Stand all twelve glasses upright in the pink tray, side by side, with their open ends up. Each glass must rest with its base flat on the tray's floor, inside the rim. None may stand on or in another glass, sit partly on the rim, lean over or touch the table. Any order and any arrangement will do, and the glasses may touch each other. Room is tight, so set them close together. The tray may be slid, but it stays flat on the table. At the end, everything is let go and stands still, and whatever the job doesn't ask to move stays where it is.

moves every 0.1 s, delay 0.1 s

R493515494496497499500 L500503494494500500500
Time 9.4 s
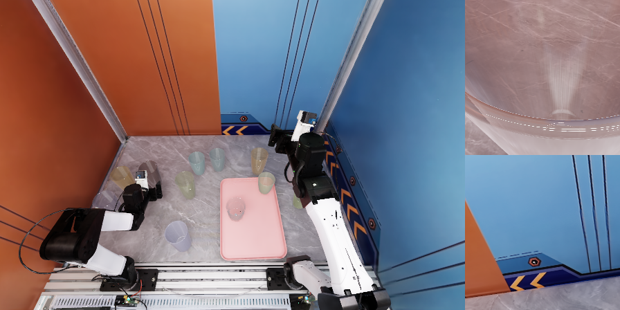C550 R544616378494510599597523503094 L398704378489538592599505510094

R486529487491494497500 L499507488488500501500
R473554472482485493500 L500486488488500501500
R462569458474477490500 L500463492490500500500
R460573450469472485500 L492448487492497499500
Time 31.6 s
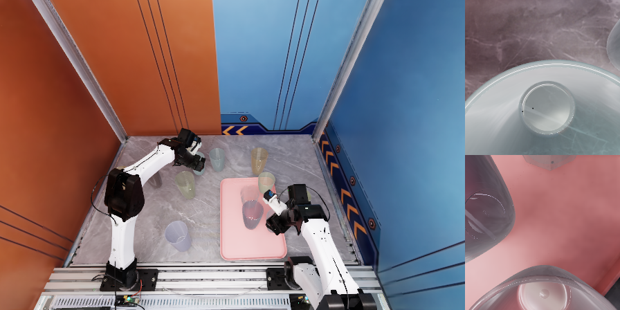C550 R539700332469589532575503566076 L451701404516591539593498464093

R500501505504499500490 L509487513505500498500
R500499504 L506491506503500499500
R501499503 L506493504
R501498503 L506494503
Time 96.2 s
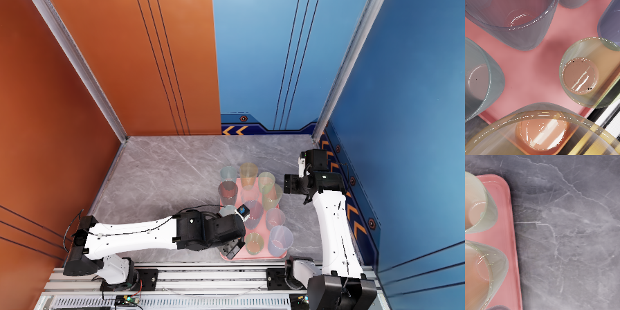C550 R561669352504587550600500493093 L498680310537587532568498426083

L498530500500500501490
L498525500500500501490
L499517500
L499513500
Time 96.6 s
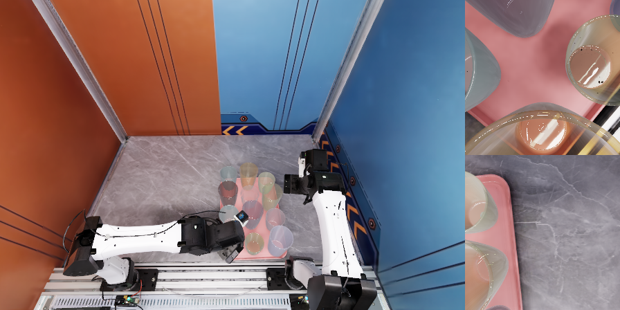C550 R561669352504587550600500493093 L497688309535588531568499426083

L499509500
L499509500
L497510500
L497510500
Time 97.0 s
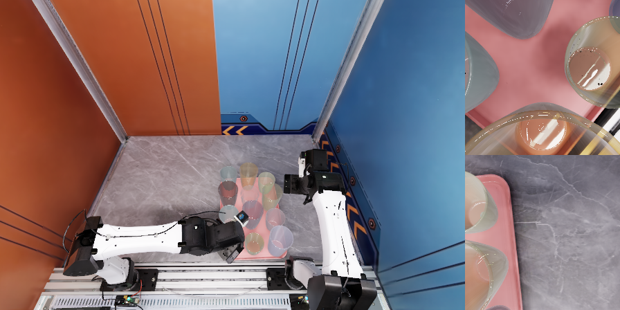C550 R561669352504587550600500493093 L497688310536588531568498426083

L497508500
L499505500
L500503501
L500502501
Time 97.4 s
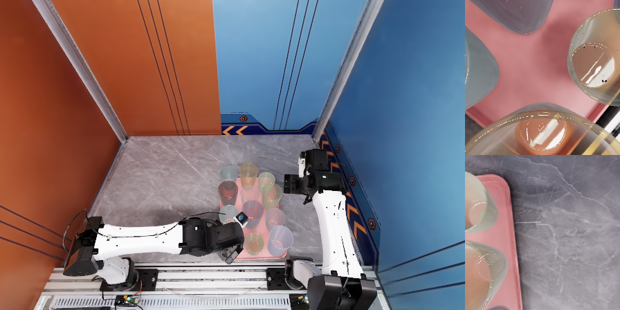C550 R561669352504587550600500493093 L497690309536588531568499426083

L499502500
L499502500
L499502500
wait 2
L497502500500500502514
L494504499500500503512
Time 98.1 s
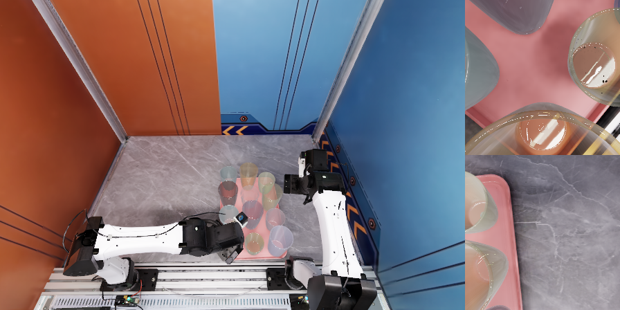C550 R561669352504587550600500493093 L497690309535588531568499426084

L487495499499499507510
L480486497498499510500
L477459500499496508500
L478436503499493505500
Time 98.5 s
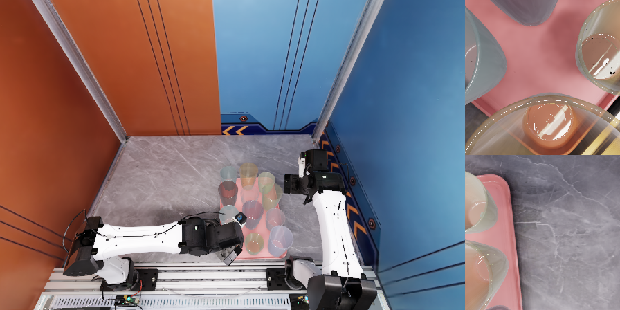C550 R561669352504587550600500493093 L494688309531590531568502427093

L468426512501487499500
L456428519501482496500
L433453527501478498500
L421472533501476499500
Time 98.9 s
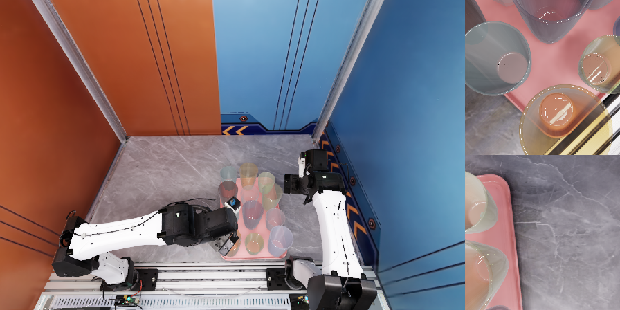C550 R561669352504587550600500493093 L489666313533587536576498435093

L413495533501477501500
L412511531500479503500
L417518528499482503500
L423518526499486503500
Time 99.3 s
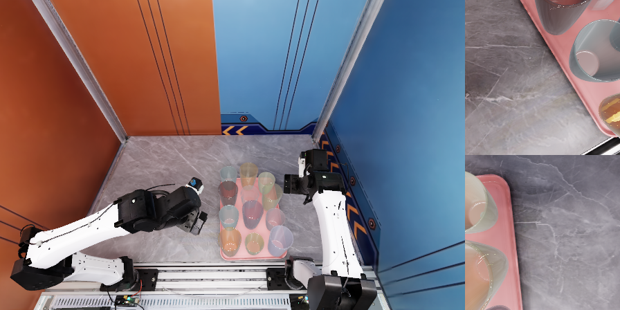C550 R561669352504587550600500493093 L462663324525585546590497457093

L440515520499491502500
L456511514498496501500
L480507506
L495504500498504500500
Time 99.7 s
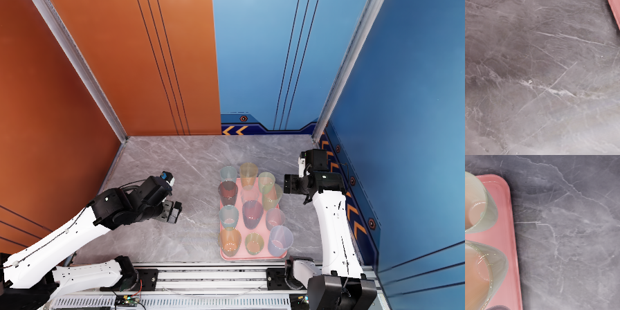C550 R561669352504587550600500493093 L439667332514586550597500474093

L503503497498505499500
L504502496498504499500
L503502496498503499500
L503501496498503499500
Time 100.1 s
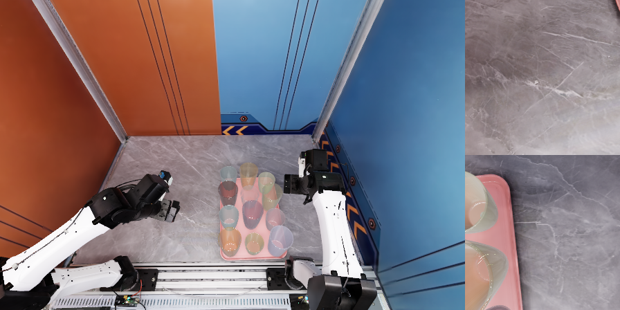C550 R561669352504587550600500493093 L439667332514586549596500472093

L502501497
L501501498
hold
hold
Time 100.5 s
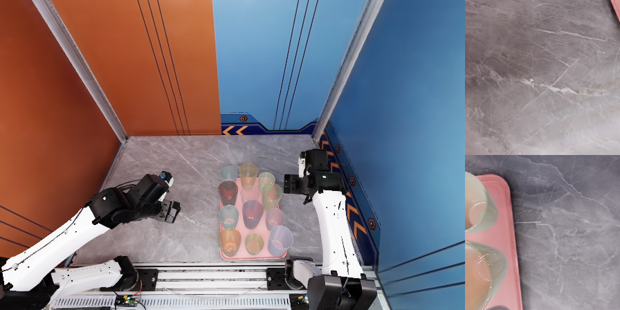C550 R561669352504587550600500493093 L440667332516586548595499470093

hold
hold
hold
hold
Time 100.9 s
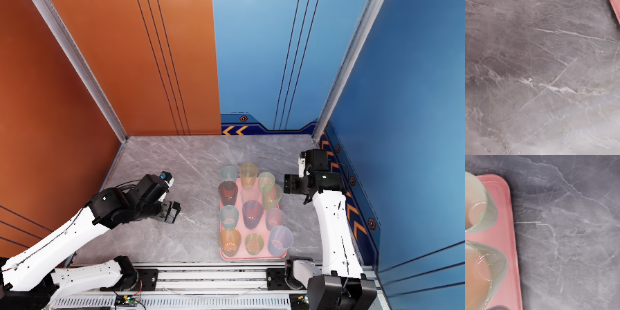C550 R561669352504587550600500493093 L440667332517586548595498469093

hold
hold
hold
hold
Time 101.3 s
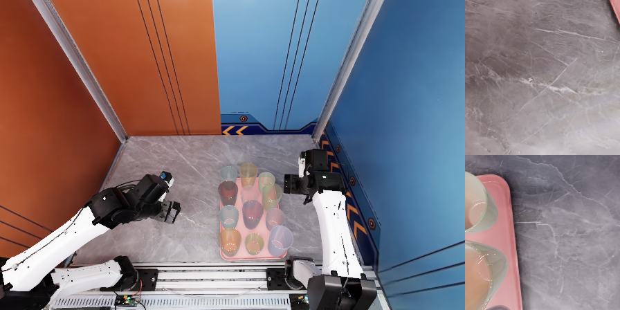C550 R561669352504587550600500493093 L440668332517586548595498469093

hold
hold
hold
hold
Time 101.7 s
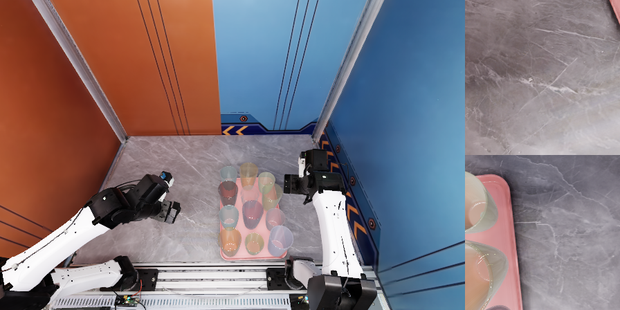C550 R561669352504587550600500493093 L440668332517586548595498469093

done
